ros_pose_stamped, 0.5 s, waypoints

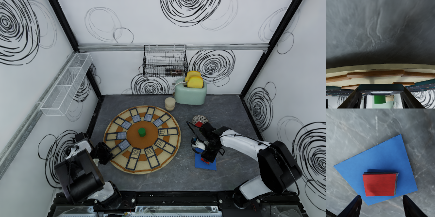R 219 -189 51, 2 -1 -100, 84 -55 2, 63. L 234 370 50, 35 -35 -87, 75 66 4, 54. Camera -123 66 885, 64 0 -77, 0 -100 0
right_pose: {position: {x: 0.2191, y: -0.1893, z: 0.0507}, orientation: {x: 0.879, y: 0.477, z: 0.007, w: 0.007}}
right_gripper: {position: 0.0625}
left_pose: {position: {x: 0.2343, y: 0.3697, z: 0.0504}, orientation: {x: 0.403, y: 0.879, z: -0.086, w: 0.241}}
left_gripper: {position: 0.0536}

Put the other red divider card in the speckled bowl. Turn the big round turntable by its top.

right_pose: {position: {x: 0.2183, y: -0.1873, z: 0.0440}, orientation: {x: 0.878, y: 0.478, z: -0.002, w: 0.001}}
right_gripper: {position: 0.0629}
left_gripper: {position: 0.0424}
